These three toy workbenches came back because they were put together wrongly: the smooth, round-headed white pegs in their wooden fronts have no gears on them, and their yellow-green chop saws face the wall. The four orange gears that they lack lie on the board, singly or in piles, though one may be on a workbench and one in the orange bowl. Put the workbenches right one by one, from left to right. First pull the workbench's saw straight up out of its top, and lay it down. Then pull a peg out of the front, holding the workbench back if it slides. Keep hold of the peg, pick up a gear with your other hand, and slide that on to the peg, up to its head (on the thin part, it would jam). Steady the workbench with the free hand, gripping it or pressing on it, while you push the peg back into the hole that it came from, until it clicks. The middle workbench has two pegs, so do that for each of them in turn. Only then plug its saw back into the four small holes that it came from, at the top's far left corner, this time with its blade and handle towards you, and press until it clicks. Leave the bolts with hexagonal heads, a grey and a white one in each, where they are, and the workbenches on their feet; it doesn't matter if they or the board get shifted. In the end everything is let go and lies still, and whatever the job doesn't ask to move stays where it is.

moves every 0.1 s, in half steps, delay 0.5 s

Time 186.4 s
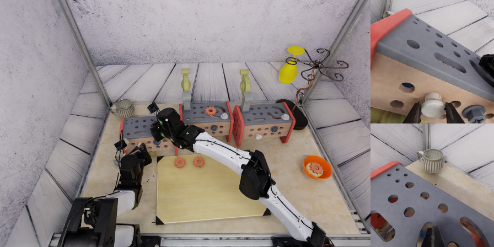C550 R460669390437545563570500571000 L450680372494524597585451517026

R488484491504494505500 L501510502
R490486493504496505500 L500512500
R491486494 L500512500
R491488494 L500514500
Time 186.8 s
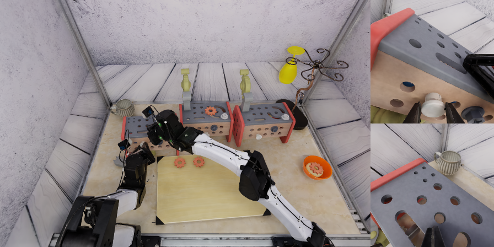C550 R456669386430544556562500578000 L452679373492522597586452518026

R494490495 L497514500
R495490496 L497514500
R496492498 L499514498
R500496500 L499510498
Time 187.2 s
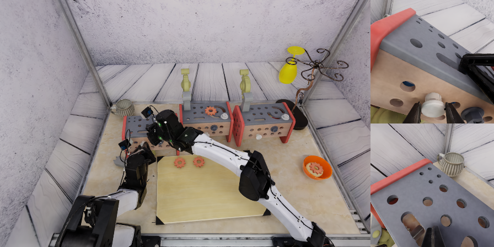C550 R455668385428543554560500580000 L453679373491522597586452518026

L499508498
L502506499
L502504499
L502504499
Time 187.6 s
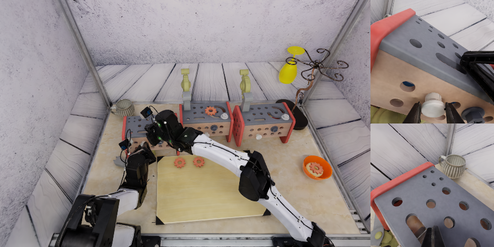C550 R454667384427542554559500580000 L452679373490522597586452520026

L502504499
L502504499
L502504499
hold
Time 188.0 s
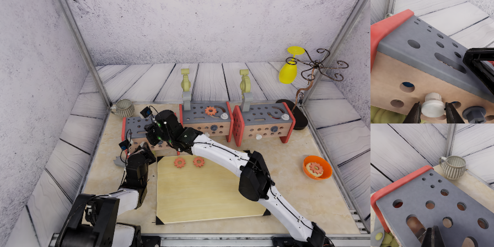C550 R454667384427541554559500580000 L452680373490523597586453520026

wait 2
R500496500
R500496500
R500494500
R500498500
R499504498499500498500
R496512498
R495518496
R496538495494500492500
R500558493490500487500
R513610490484502475500
R526656491475504463500
R552696503473510453500 L502506496
R579742516466518441500 L504506492500502500490
R603758535467526435500 L508510484497504500490
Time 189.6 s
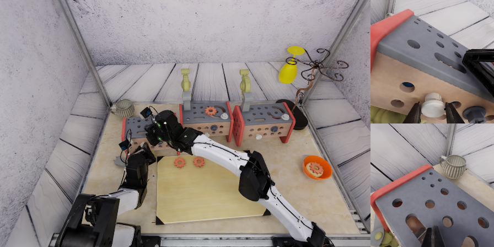C550 R454668384427543554559500580000 L452680373490523597586453520026

R626774556469536431500 L511520477495506496490
R644770583472544431500 L513528470492506496490
R661764610477554432500 L515534464490508493490
R667758620478558434500 L517538460490508493490
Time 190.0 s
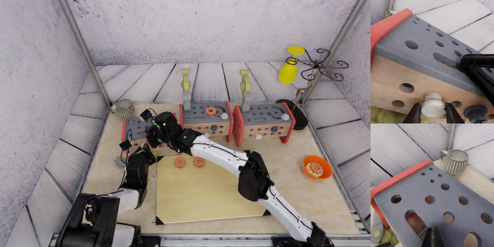C550 R454671384428544553559500581000 L452681373490525596586453521026

R672754631482562436500 L519542458488508491490
R671754627480560435500 L520544463486508491490
R663756598473552433500 L510550473483504490490
R612748527462528436500 L500546480484500495490
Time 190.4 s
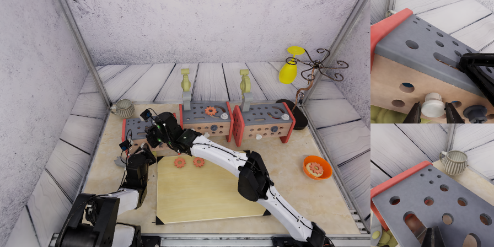C550 R454671384428544554560500580000 L452681372490525596585452521026

R556742458454504437500 L495538484484498499490
R501692407454482452500 L492526489488498504490
R461642374458466464500 L488514494492496506490
R451578380468466477500 L485506496494494509490
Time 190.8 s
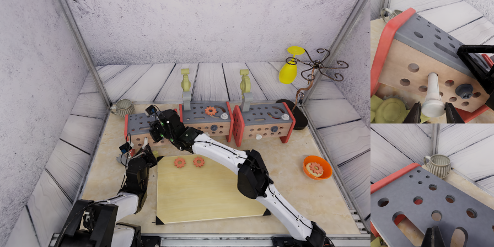C550 R459670395434539564569497573000 L455680370494522597583448517026

R435514379478462491500 L486500501496494511490
R443494396484466495500 L484506499496494511490
R462476429490476500500 L485512496492494509490
R485478464492486499500 L488514497493494508490
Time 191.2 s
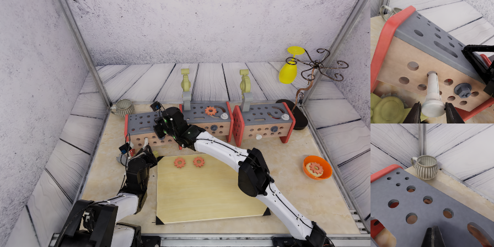C550 R462670399437538568572496569000 L455680370495522597582446517026

R500478487496494501500 L488514497492494506490
R505478496 L488516494492496506490
R506486501 L488518494490496507490
R506486501 L490520493491496504490
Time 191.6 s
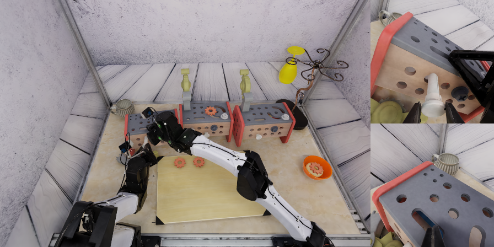C550 R454670387429542557562498578000 L455678370494520598583447516026

R506486501 L491520494491496504490
R507484502 L494520495491498502490
R505482504 L495516496494498502490
R504480502 L498510497
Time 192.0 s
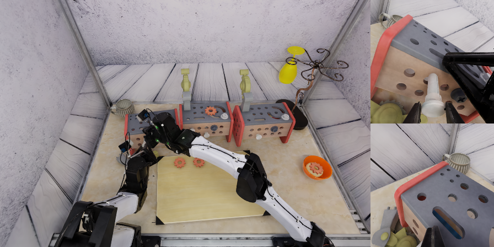C550 R452669383427543553559500581000 L455677371493519598584448516026

R502478503 L500506497
R500478500 L502506499
R500478500 L502504499
R500482500 L502504499
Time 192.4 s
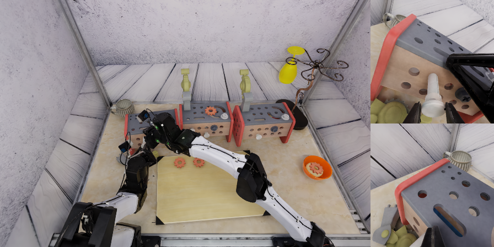C550 R452670382427545552558500581000 L453679370491522597584450519026

R500488500 L502504499
R500490500 L502504499
R500494500 L502504499
L502504499
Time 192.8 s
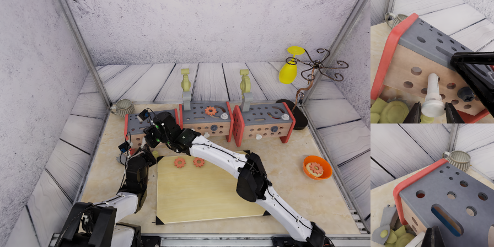C550 R453670383427544552558500581000 L453679370491522597585450520026

L502504499
L502504499
hold
hold
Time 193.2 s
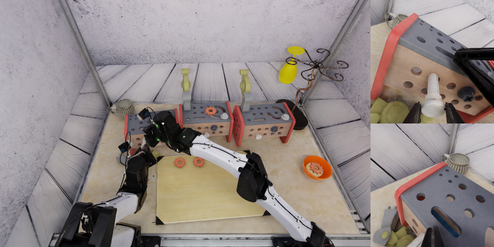C550 R453668383427543553558500581000 L453679370491522597585450520026

hold
hold
hold
R502496499 L500496497
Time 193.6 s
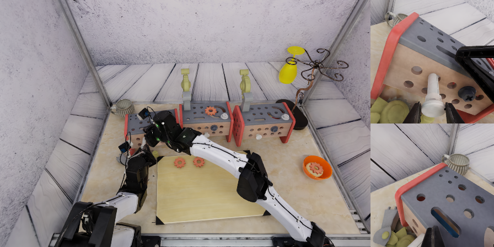C550 R453668383427543553558500581000 L453680370491523597585450520026

R502490499 L501498494
R506470495501500502500 L504496482499502508490
R511452492504500505500 L505490474496502518490
R530438500504502502500 L512488466493506540490
R546432508 L514494462486510562490
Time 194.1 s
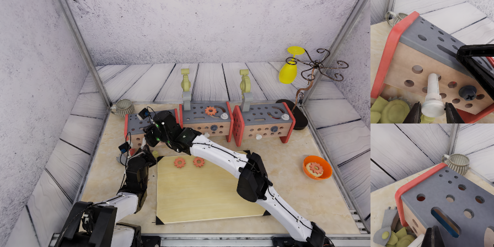C550 R453668383427543553558500581000 L453680370491523597585450520026

R578454532498508491500 L523496468486516568490
R605486551491512482500 L531490475488522568490
R634522563487514472540 L554460495504536542490
R646540566483514468540 L578432514519552518490
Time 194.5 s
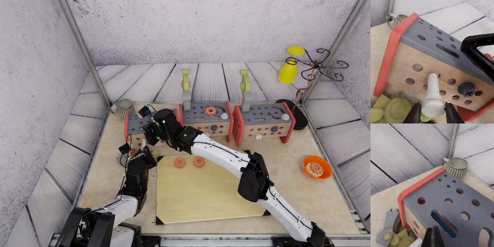C550 R454661382426541553558500581000 L454677367491521597588455518026

R653550556479510465540 L604402533534570495490
R651544545478508467527 L625378541547584483490
R652548534476508468520 L631368532556592478490
R652550524475506469507 L636358516565600480490
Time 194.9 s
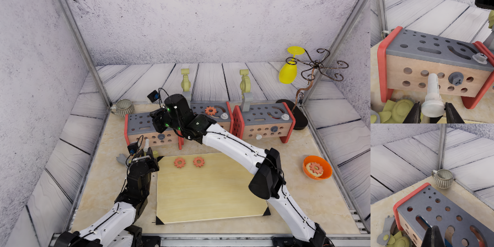C550 R466646388428538558563501578007 L459674363494520598597480510026

R654558516473506470500 L620364491565594484490
R656562512471506474500 L603372474564588490490
R644568506471504477500 L573398464552566493490
R628570502472504479500 L550424463540548497490
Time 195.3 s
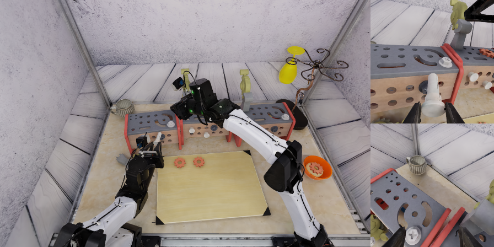C550 R495645401440551562571499570065 L473666369527509596595480475026

R582576499475500483500 L529446471526530498490
R543584498479496485500 L516462481516518498490
R507588500483492488500 L507474492509510498490
R484588499486490491500 L504482499506506498490
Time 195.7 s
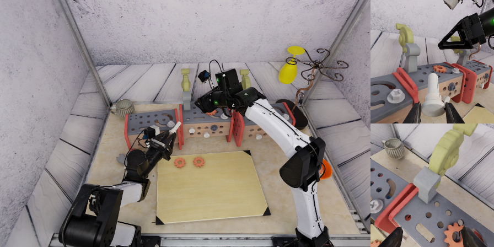C550 R521646407450561561577499564065 L488654371562485577575484436026

R482580503487492492500 L502486503503504498490
R481582504487494492500 L501488504
R484582505488494491500 L500490503
R484582505488494491500 L500494503
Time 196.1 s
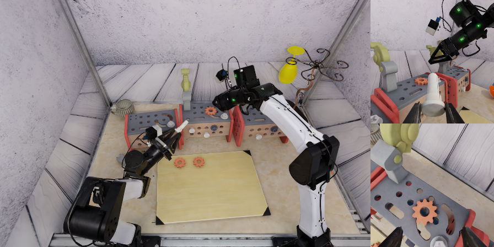C550 R534650409455567559580499560065 L492649367570477567567491427026

R484584505487494492500
R484580502486494491500
R484580502486494491500
R486574501487494492500
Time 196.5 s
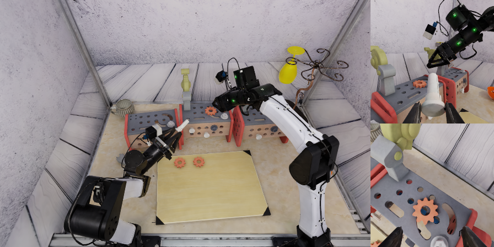C550 R534650409455567559579499561065 L492647367571476566566492426026

R490554497491496494500
R495522496
R497494500
R500484503
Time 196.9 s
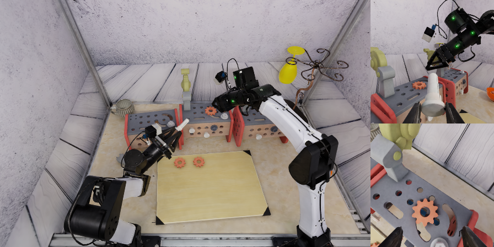C550 R533653410455567559579499561065 L492647367571475566566492425026

R501486502
R501488502
R501488502
R501488502
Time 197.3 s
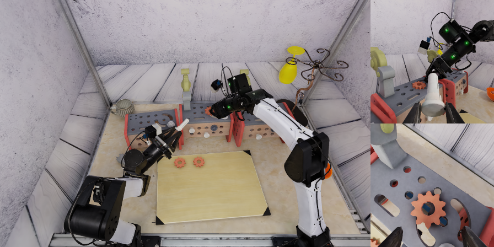C550 R532663409456573553578500563065 L492647367571475566566491425026

R502488499
R500488500
R500488500
R500490500
R500492500
R498496501
R492506506
R487514510
R481524514
R477538519
R478548521
R481558522
R487558520495502496500
R489550518
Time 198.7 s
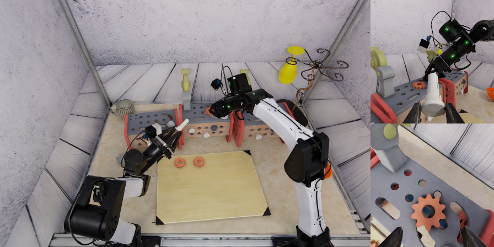C550 R531661410455571555577500564065 L492647367571475566566491425026

R492540516
R492536513
R496534511
R497534510
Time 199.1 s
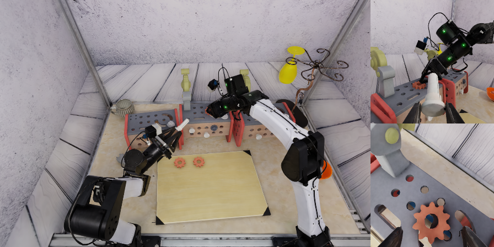C550 R528664412454570555577500564065 L492647367571475566566491425026

R497534510
R498534507
R498534507495502496500
R499532506495502496500
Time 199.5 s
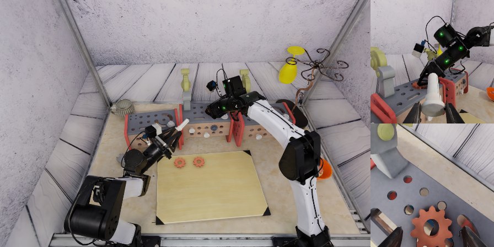C550 R527666413454570555576499565065 L492647367571475566566491425026

R501522504
R503508500
R502496499
R502494499
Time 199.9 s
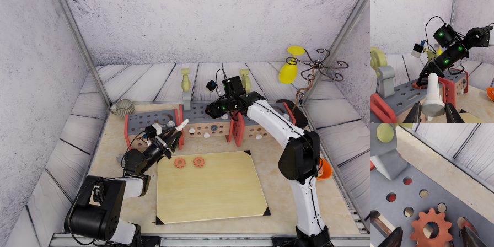C550 R527667414454570555576499565065 L492647367571475566566491425026

R502494499
R502494499
R502494499
R502494499
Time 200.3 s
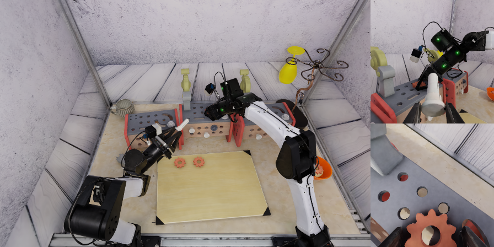C550 R526671414456572554577500564065 L492647367571476566566491425026

R502494499
R502494499
R502494499
R502494499
R502496499500500500471
R502496499500500500471
R500496497500500500484
R502496499501500502488
R502496499501500502488
R502496499501500502488
R502496499
hold
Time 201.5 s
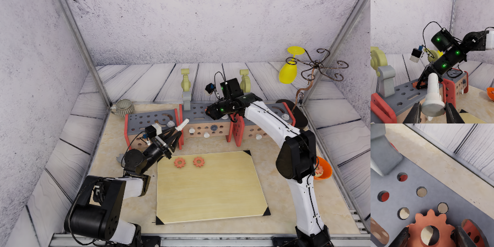C550 R527671414456572554577500564050 L492647367571476566566491425026

R500494500
R502492499
R499480498500500503490
R498468497
R488448487492502519490
R477434479484504532490
R460430460468504554490
R448424444455504571490
R444416427442502583490
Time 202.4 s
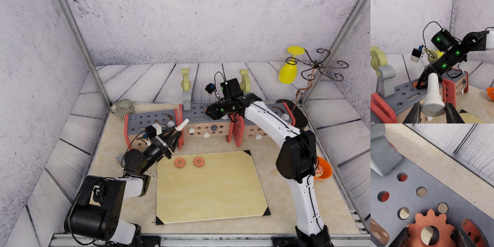C550 R527671414456572554577500564049 L492647367571476566566491425026

R444410417433498587490 L501500502
R450408413424494586490 L508496507
R458408409420490584490 L514494512
R465414409420486574490 L523492518
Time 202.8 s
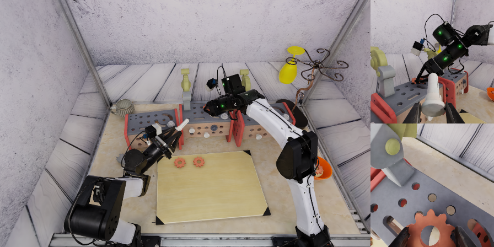C550 R522662411444567548577521560049 L492647367571476566566491425026

R471418407423480564490 L529492523
R474432425443482547490 L533496521
R479450438459484535490 L529496519
R485470459475488521490 L520500513
